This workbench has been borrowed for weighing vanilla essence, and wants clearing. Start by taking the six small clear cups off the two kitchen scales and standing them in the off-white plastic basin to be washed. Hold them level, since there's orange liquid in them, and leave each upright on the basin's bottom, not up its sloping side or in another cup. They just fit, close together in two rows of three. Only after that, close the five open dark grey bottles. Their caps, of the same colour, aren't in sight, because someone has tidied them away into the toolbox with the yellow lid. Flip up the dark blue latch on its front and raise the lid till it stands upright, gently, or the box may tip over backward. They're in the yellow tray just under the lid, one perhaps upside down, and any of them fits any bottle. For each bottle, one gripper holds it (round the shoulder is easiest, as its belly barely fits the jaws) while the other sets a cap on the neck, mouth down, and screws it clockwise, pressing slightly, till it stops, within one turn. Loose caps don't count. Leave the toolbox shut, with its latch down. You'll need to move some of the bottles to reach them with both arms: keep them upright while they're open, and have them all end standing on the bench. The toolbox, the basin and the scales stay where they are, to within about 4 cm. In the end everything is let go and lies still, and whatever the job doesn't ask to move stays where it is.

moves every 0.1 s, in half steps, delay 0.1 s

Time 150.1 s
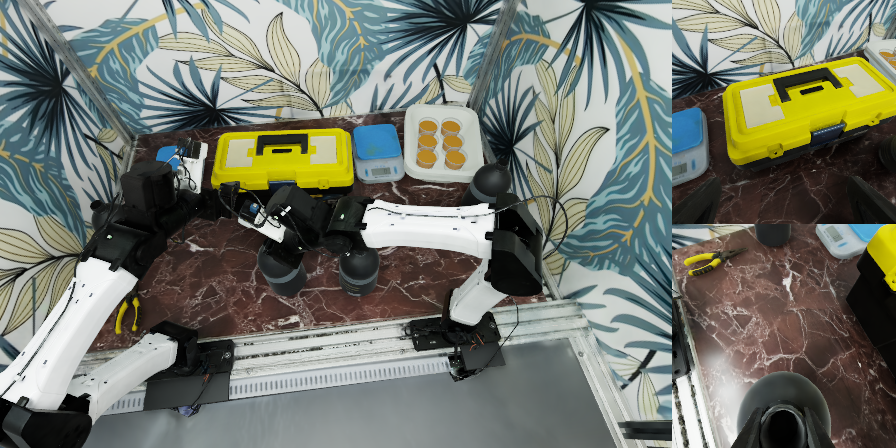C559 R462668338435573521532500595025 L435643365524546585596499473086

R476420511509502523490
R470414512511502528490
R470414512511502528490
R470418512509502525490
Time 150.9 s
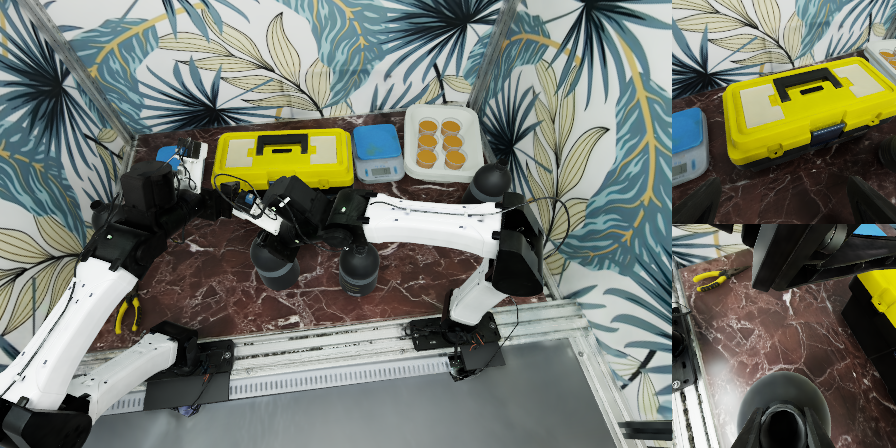C559 R459660339430568523532501595025 L435643365524546585596499473086

R498488502
R498492502
R498496502
hold
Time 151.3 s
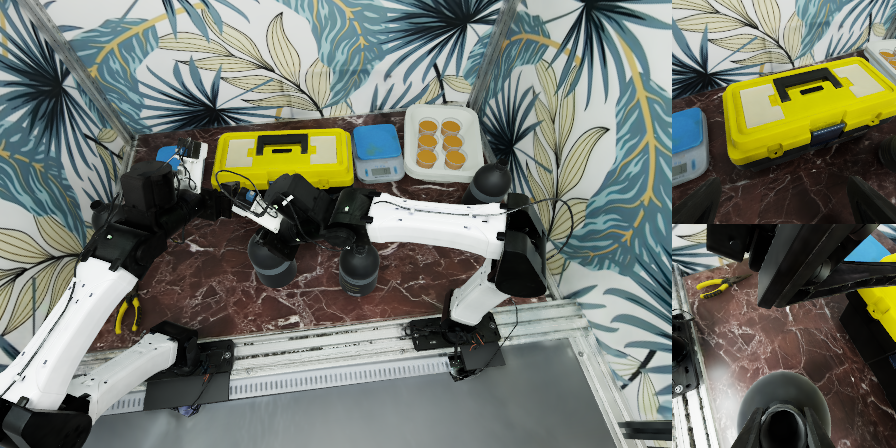C559 R459658339428566524532501595025 L435643365524546585596499473086

hold
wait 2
L496476518492498501500
L492450533486496502500
R502504500 L491438537486494502500
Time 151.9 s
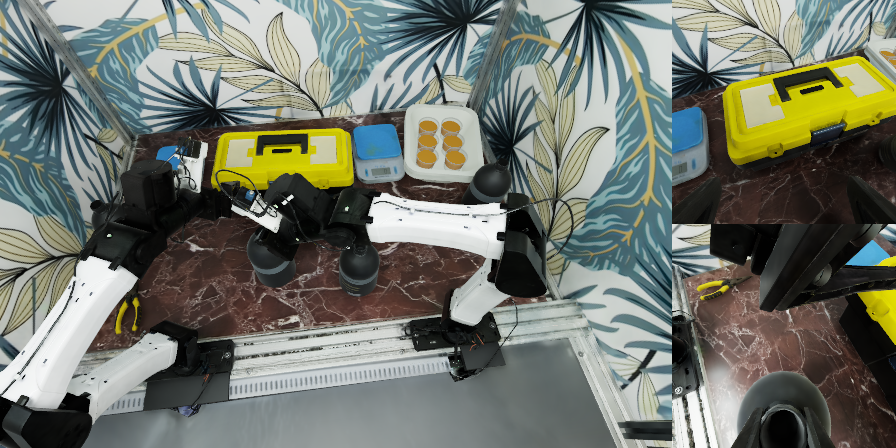C559 R458658340428565524532500595025 L434640367523548585597499474086

R472504494 L489440535485494504500
R443506491 L489458523479496505500
R413508485 L486452526477496505500
R423512488 L488472517481496504500
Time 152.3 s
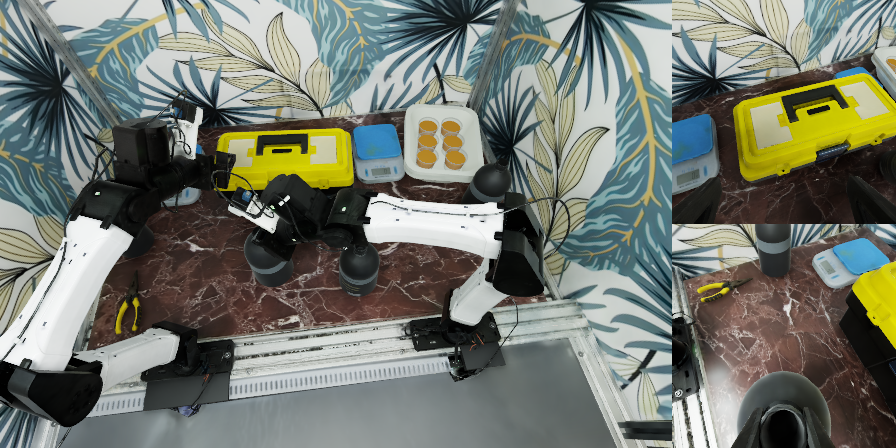C559 R453657339428565524531499595025 L434629375520553583597499477086

R423518488 L488476513479496503500
R424518492497502496490 L488476513477496505500
R410518492 L486456526477496505500
R433520491 L490472517481496504500
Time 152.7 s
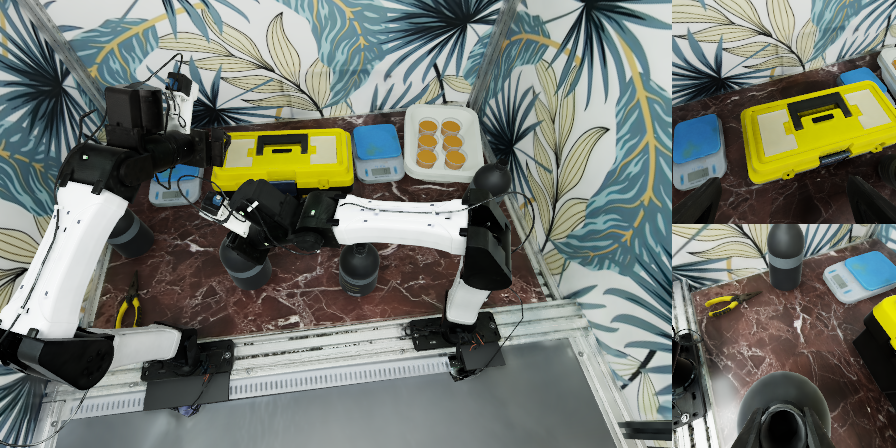C559 R442657337426563523530500596025 L433623379518557580598499479086

R437526486497502494490 L490498499483498504500
R433530485497502492490 L492520485483500504500
R415530487497502492490 L494516487488500502500
R435530489497502492490 L495508493494500501500
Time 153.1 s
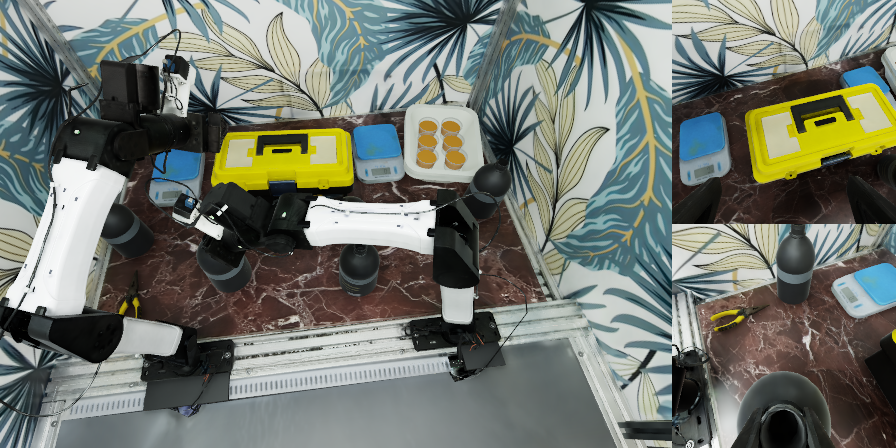C559 R429656335425562522529500596025 L432621381516562577598499480086

R439536486497502492490 L496502497
R443540487498502488490
R435538489497502490490
R443540489497502490490
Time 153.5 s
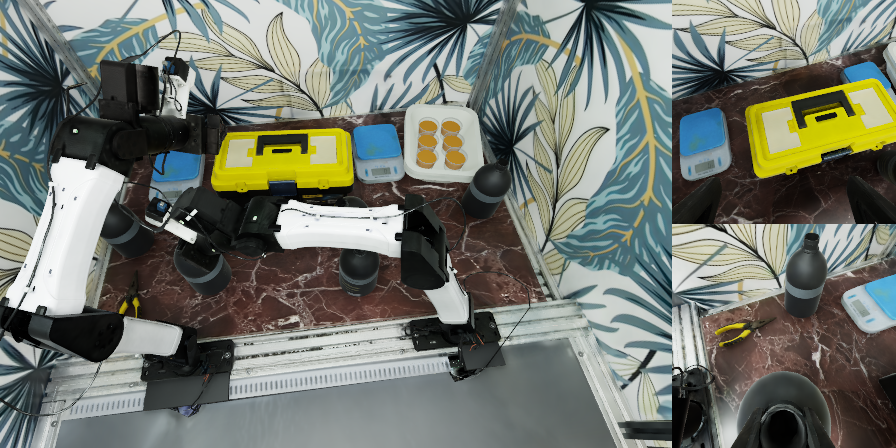C559 R420656334424562522528500596025 L431621380516563576598499480086

R471554490496502487490
R491564493496504487490
R499570496498504488490
R499568496498504488490
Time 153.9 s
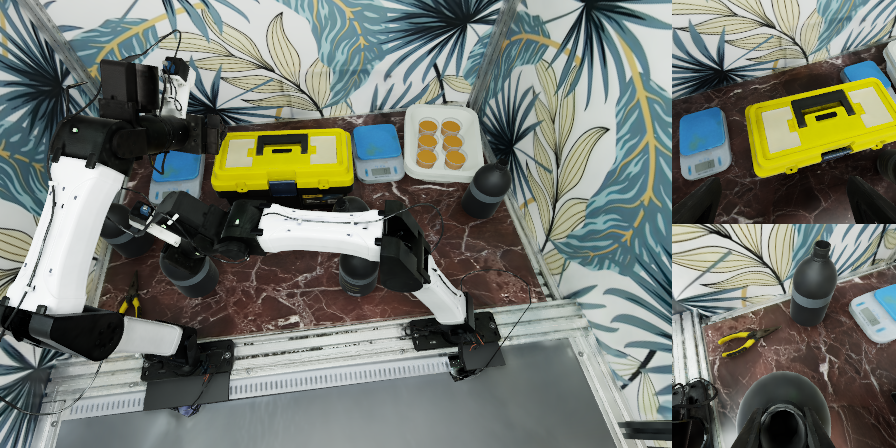C559 R414658333424562521527501596025 L431621380516564575598499480086

R499568496498504488490
R496562497497504492490
R494564497499504492490
R497568496499502492490
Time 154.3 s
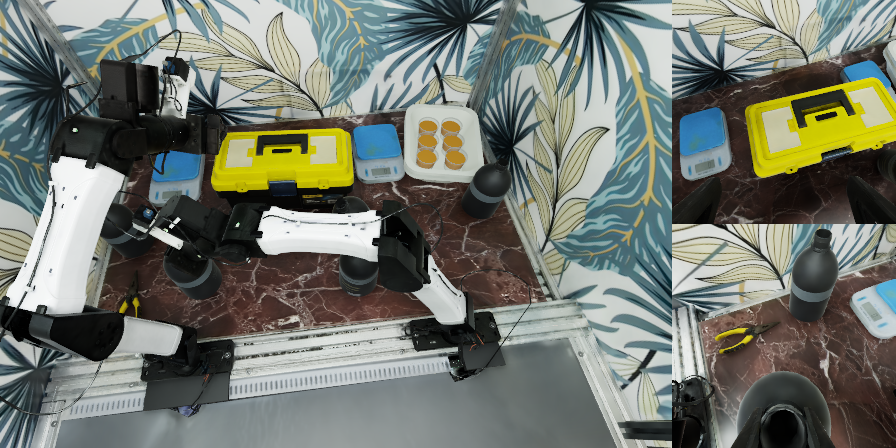C559 R414662333425563521528500596025 L431621380516564575598499480086

R497564496499502492490
R494556497499502494490
R494546497499502494490
R494540497499502496490
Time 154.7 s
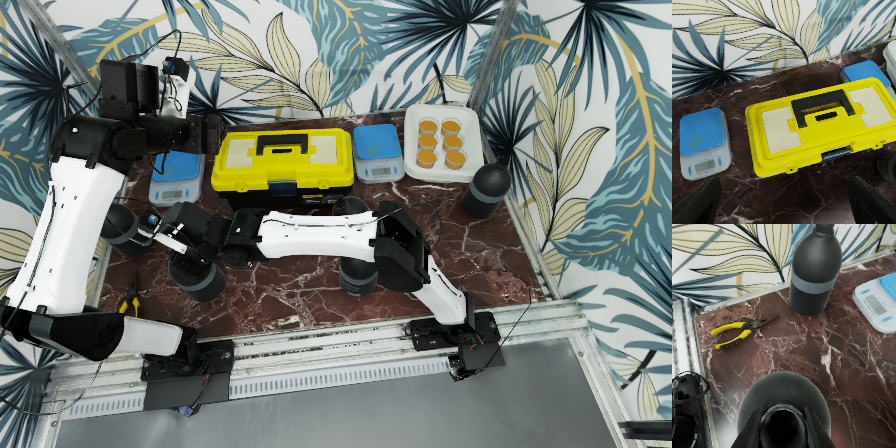C559 R415665333426564521528500596025 L431621380516564575598499480086

R495538495499502494490
R497542496499502494490
R499542496497502492490
R499542496497502492490
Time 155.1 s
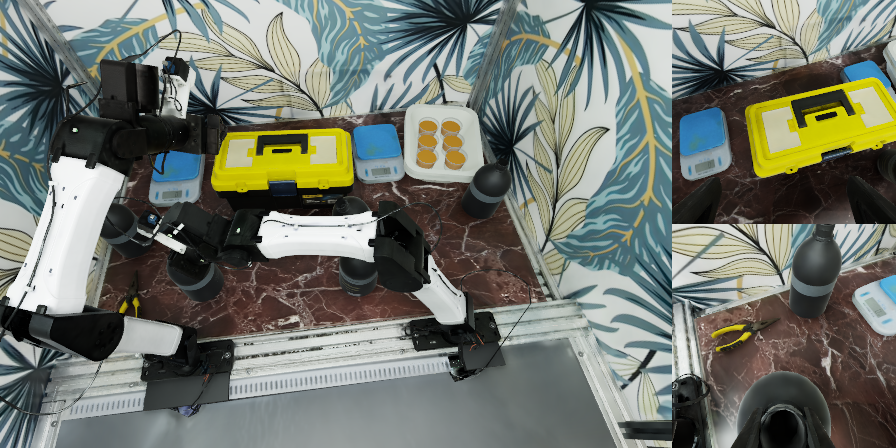C559 R414665333425563522528500596025 L431621380516564575598499480086

R499536496499502492490
R500524498499502494490
R502510498
R504506501
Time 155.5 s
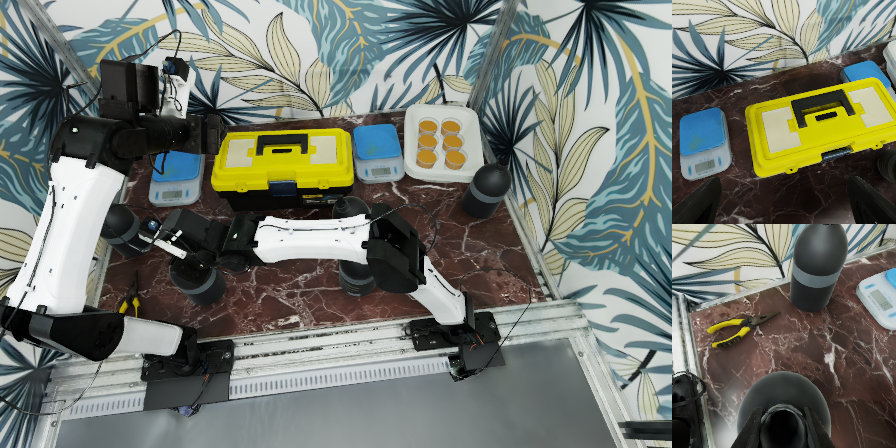C559 R413669332427565522529500596025 L431621380516564575598499480086

R504504501
R504506501
R504504501
R504504501
R504504501
R504504501
R504504501
R504504501
R504504501
R504504501500500498540
R504504501500500498540
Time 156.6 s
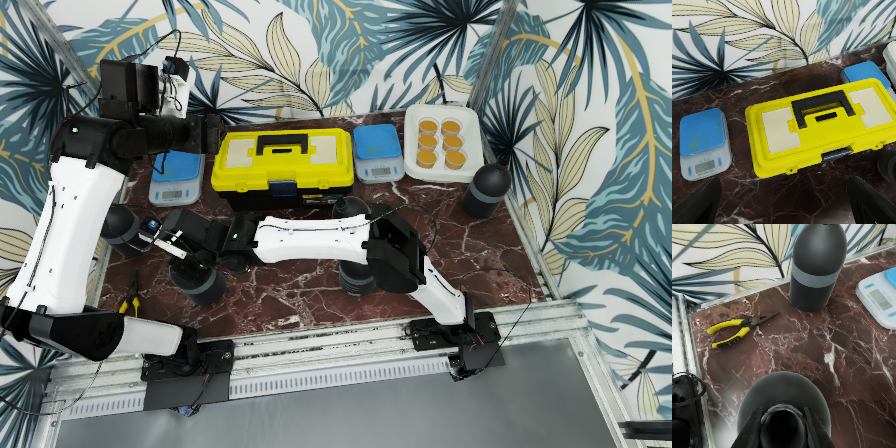C559 R413669332427564522529500596035 L431621380516564576598499480086

R506508499501500496540
R512516498499500492518
R512516498499500492512
R512516498499498492500
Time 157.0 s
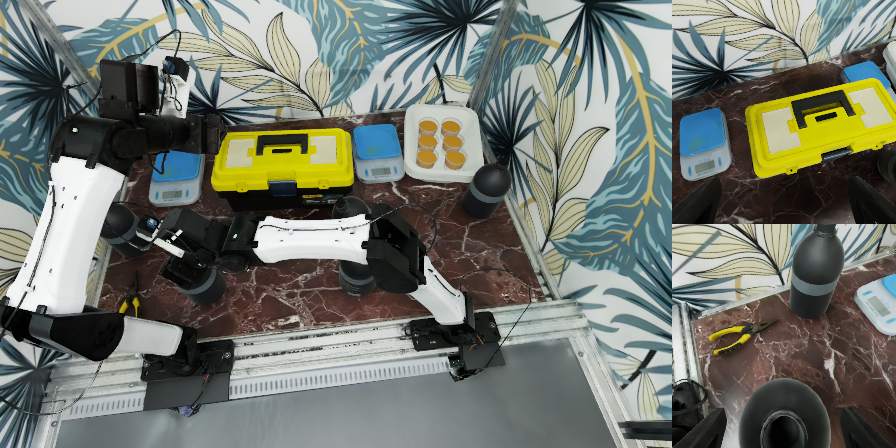C559 R412668333425562523529501596080 L431621380516564576598499480086

R512516498499498492500
R510514497499498492500
R508512499499500494500
R506508499
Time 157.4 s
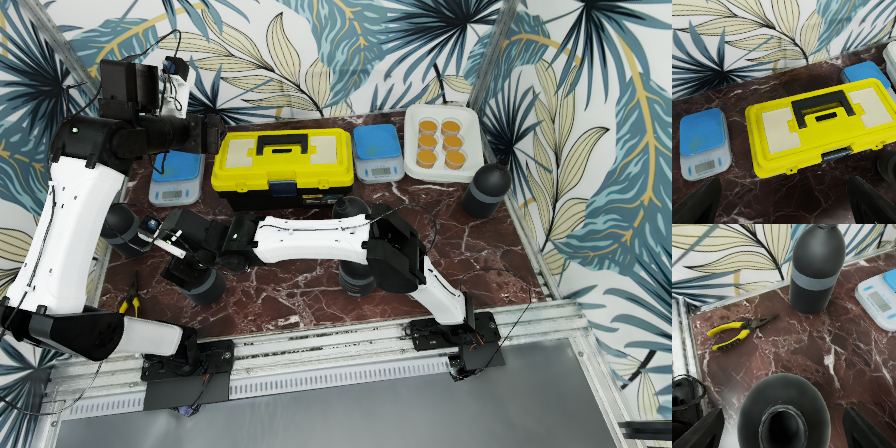C559 R413669332427565522529500596080 L431621380516564576598499480086

R502504500
R511476495
R519448492
R535424493500502500500
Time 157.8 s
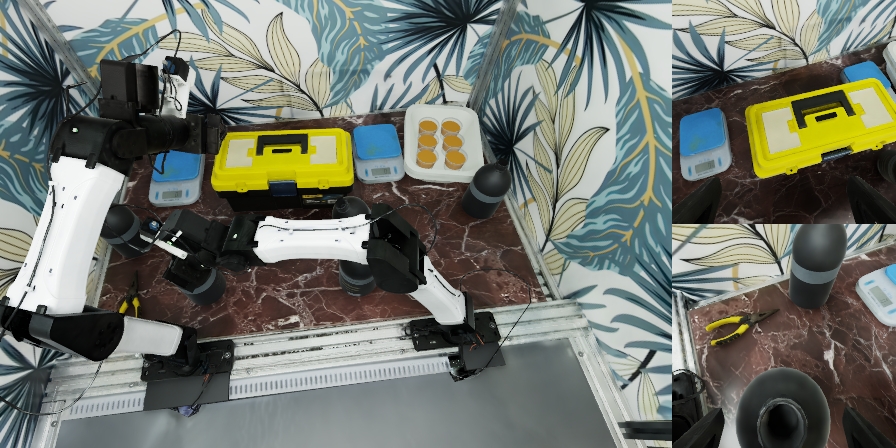C559 R415670332429567522529500596080 L431621380516564576598499480086

R545402496502504502500
R564420506504512499500
R577450516505520493500
R586484521506526487500
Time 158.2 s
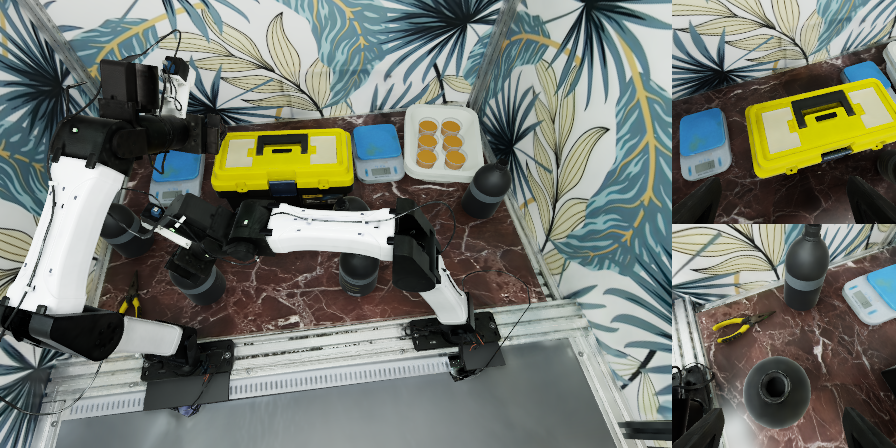C559 R422656333428565525532499595080 L431621380516564576598499480086

R591516526505530480500
R593528530505532476500
R593522532507532479500
R594514535509532481500
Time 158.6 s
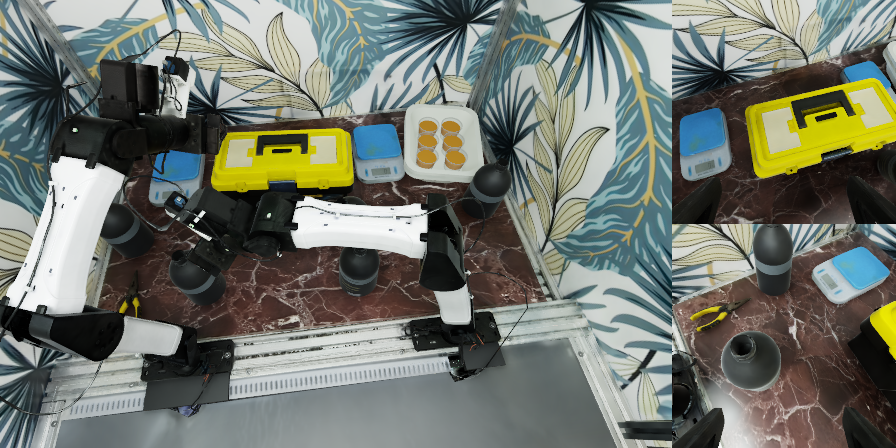C559 R436654336437569535543494590080 L431621380516564576598499480086

R598508537509534481500
R596506537508534483500
R598508539509534481500
R600512539509534479500
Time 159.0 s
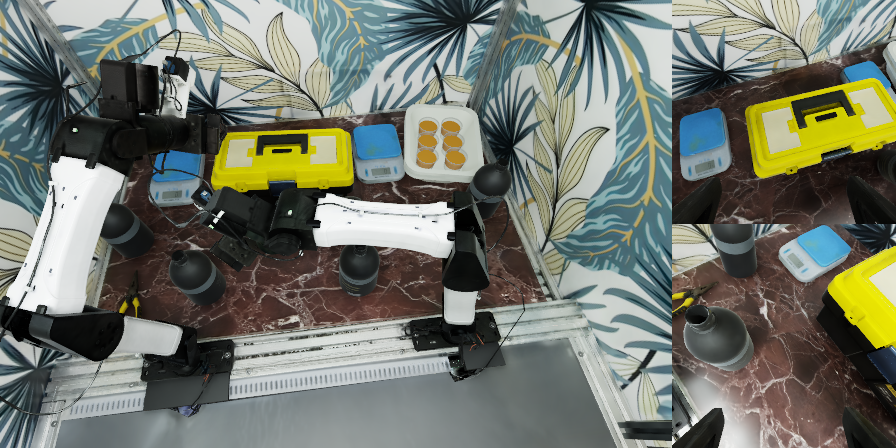C559 R449653339447572545555488583080 L431621380516564576598499480086

R600514537507534479500
R603514542509536479500
R605514542509536479500
R604512540509536479500
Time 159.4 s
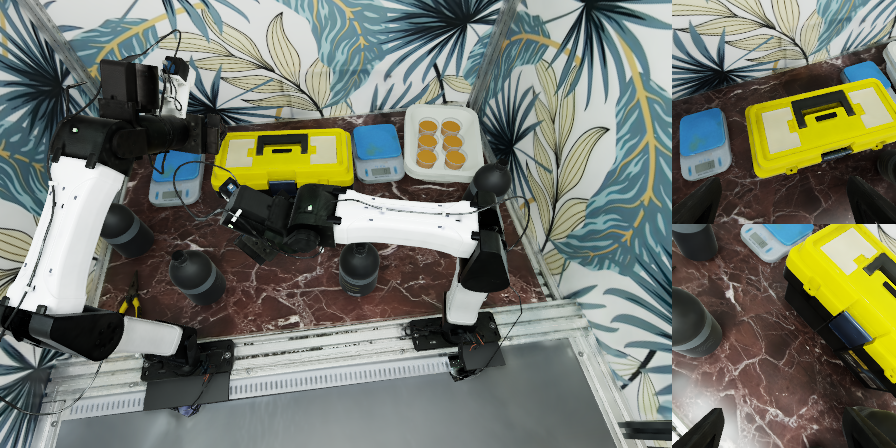C559 R463652343460574554564481574080 L431621380516564576598499480086

R604510540509536479500
R606510538509534477500
R606510538509534477500
R604514538509532477500
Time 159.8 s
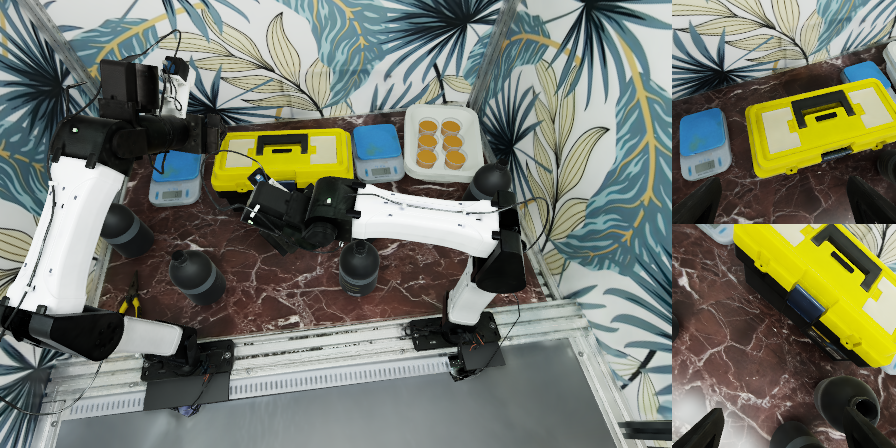C559 R477651347473574561573474563080 L431621380516564576598499480086

R596516535509530479500
R585520531509524481500
R569518527506520483500
R553520525506514487500
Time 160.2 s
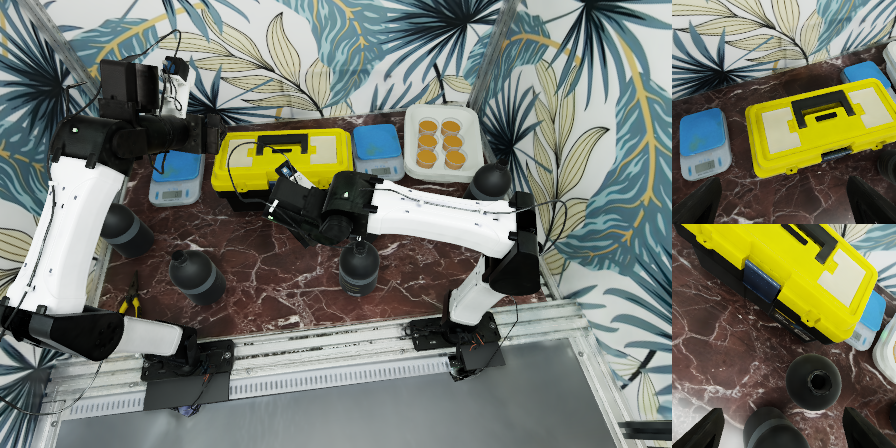C559 R490652351486574566578468553080 L431621380516564576598499480086

R539524523506510489500
R532528520503508490500
R521522521505504493500
R516518520505504495500
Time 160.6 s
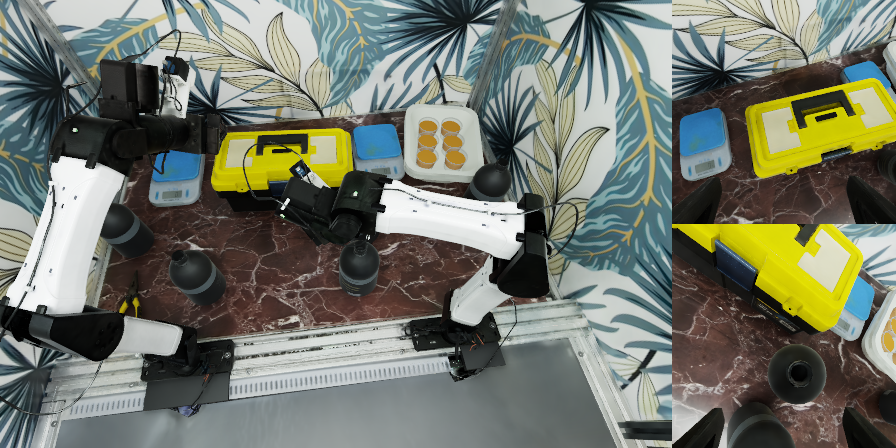C559 R496654353491574566580465549080 L431621380516564576598499480086

R514518518505502495500
R514518518505502495500
R514518516505502495500
R510514513503502494500
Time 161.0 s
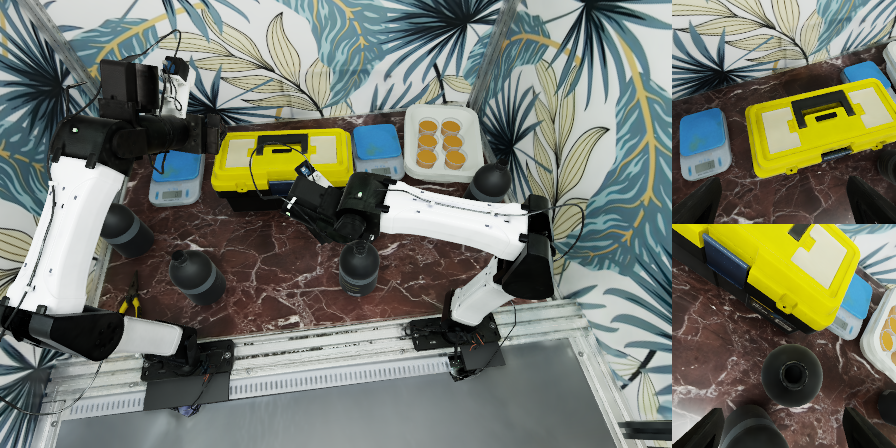C559 R498656355492574567580465549080 L431621380516564576598499480086

R507510511
R503510510
R503510508
R503510508
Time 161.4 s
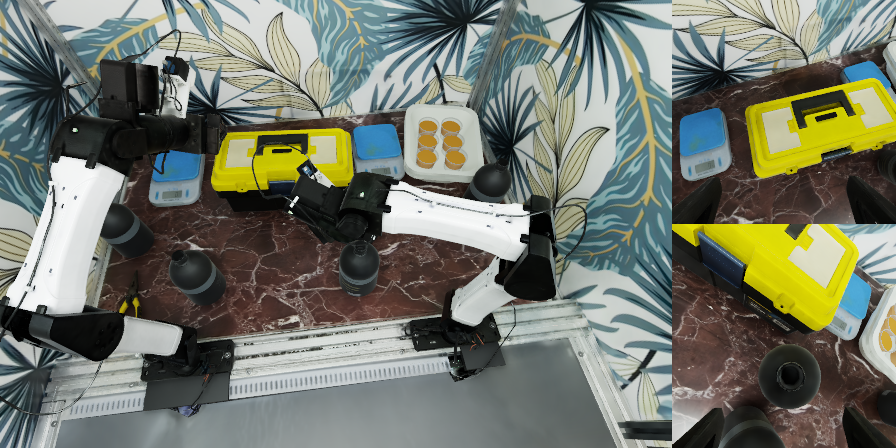C559 R498656355492574567580465548080 L431621380516564576598499480086

R503510506
R503510506
R501506504
R499506504
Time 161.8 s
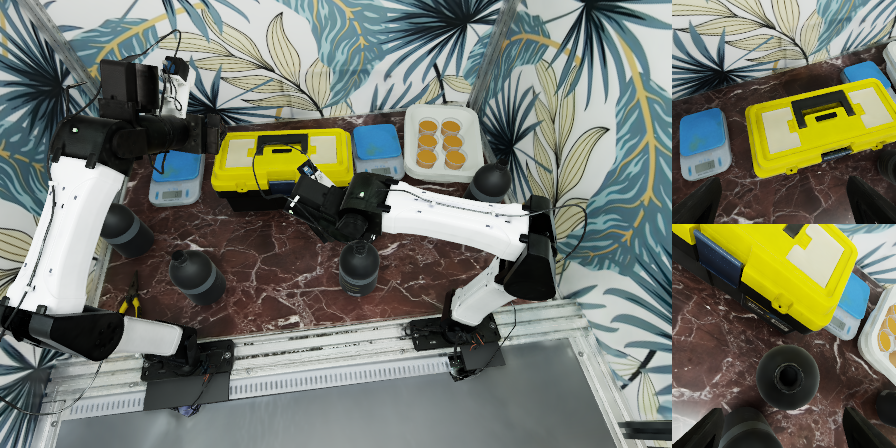C559 R499657356493573568580464548080 L431621380516564576598499480086

R500506502
R500504502
R500502500
hold
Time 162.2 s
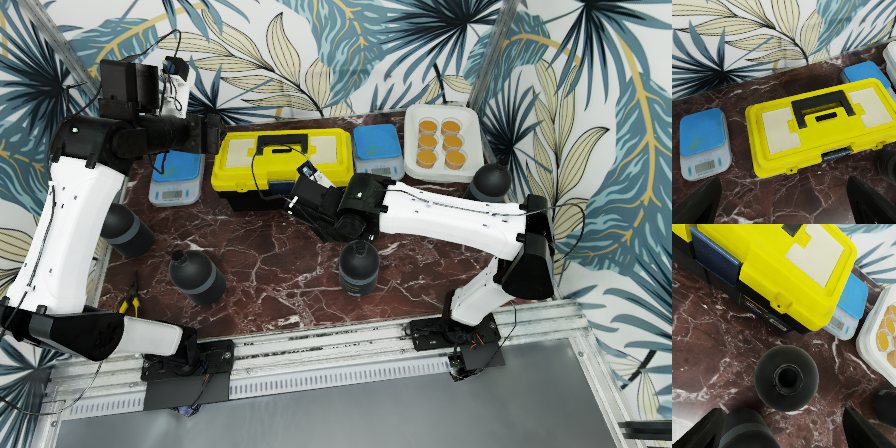C559 R499657356494573568580463548080 L431621380516564576598499480086

hold
R501512510500498500494
R501524522502498502494
R502534529502498502488
R499528526501498506488
R489516519501496510490
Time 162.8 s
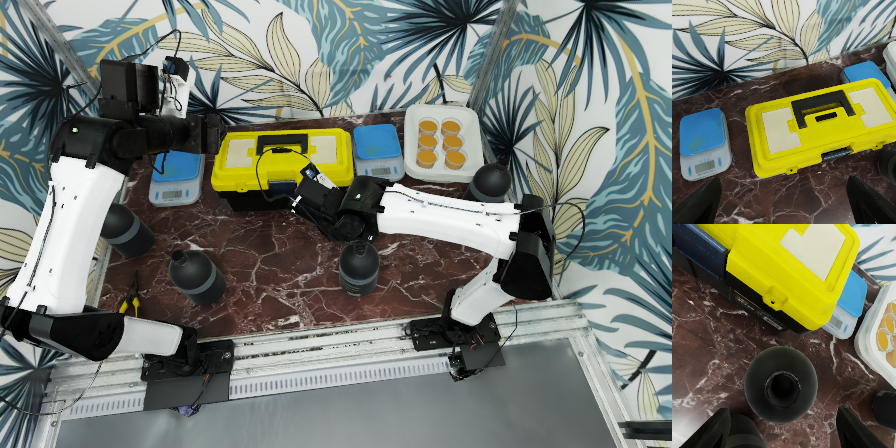C559 R501663360497573568579460546069 L431621380516564576598499480086

R487504510499496510500
R487502506499496510500
R487504504497496510500
R491510505497496508500
